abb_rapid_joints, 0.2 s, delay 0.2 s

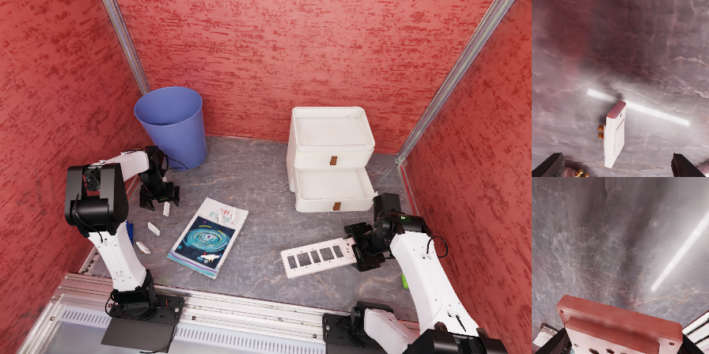R joints -2 63 48 -66 -13 69, 191 -273 127, 17 21 -96, -92 -31 -23, 70. L joints 11 111 75 -57 0 -9, 329 368 42, -5 -1 -100, 33 -94 0, 78. Camera -114 -32 821, 62 4 -78, 10 -99 2
T_ROB_R: MoveAbsJ [-1.9,62.5,48.0,-66.0,-13.1,69.2], vmax, fine, tool0;
T_ROB_R: g_MoveTo 70.2;
T_ROB_L: MoveAbsJ [11.3,111.2,75.3,-57.4,0.5,-8.6], vmax, fine, tool0;
T_ROB_L: g_MoveTo 78.4;

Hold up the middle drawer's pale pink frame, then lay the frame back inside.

T_ROB_R: g_MoveTo 53.7;
T_ROB_L: MoveAbsJ [11.0,109.3,76.1,-57.8,0.0,50.6], vmax, fine, tool0;
T_ROB_L: g_MoveTo 78.8;
